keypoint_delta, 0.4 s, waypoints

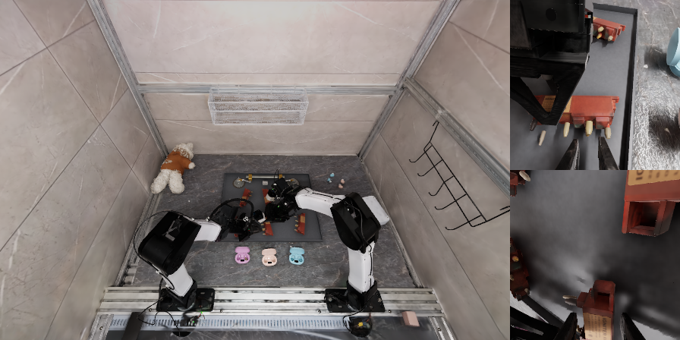R 65 869 431, -49 87 -3, 86 49 16, 38. L 20 856 383, 80 58 17, 22 -1 -98, 16. Camera 902, 1 77 64, 100 -1 0

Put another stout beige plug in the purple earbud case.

R500500499504504502494498500 L508505501499500503501500495
